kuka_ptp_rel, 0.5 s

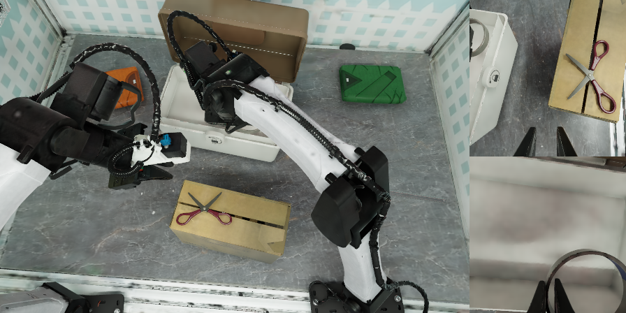R joints 39 122 117 -71 17 44, 396 -52 163, 36 -9 -93, -14 -99 4, 5. L joints -29 85 87 -73 31 61, 234 79 251, 0 -59 -81, -100 6 -4, 22. Camera 19 -34 807, 39 -2 -92, -4 -100 1

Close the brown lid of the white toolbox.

R: PTP_REL {A1 11.37, A2 -15.79, A3 -13.32, A4 -2.90, A5 2.01, A6 6.27}
R: GRIP(0.0)
L: PTP_REL {A1 14.20, A2 2.14, A3 -1.83, A4 20.28, A5 -8.12, A6 -25.63}
L: GRIP(26.8)
